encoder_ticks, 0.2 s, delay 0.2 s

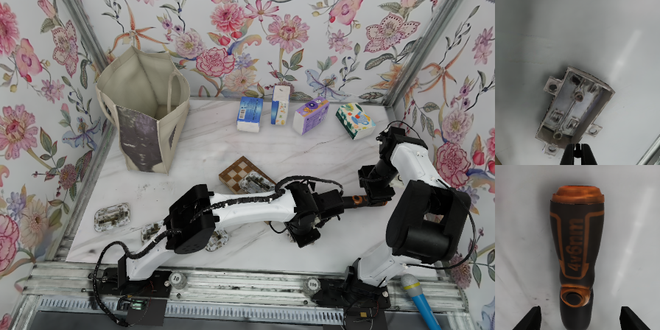R joints -14 93 67 -63 0 67, 276 -371 83, 2 0 -100, -99 -15 -2, 61. L joints -72 132 114 -63 0 -10, 146 -161 54, 6 -15 -99, -89 -46 2, 7. Camera -150 -14 859, 55 2 -83, 4 -100 0
1885,3111,2813,1333,2046,2814,61,1224,3545,3346,1337,2049,1932,7

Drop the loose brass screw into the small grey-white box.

1885,3111,2813,1333,2046,2814,62,1219,3553,3329,1362,2033,1930,6
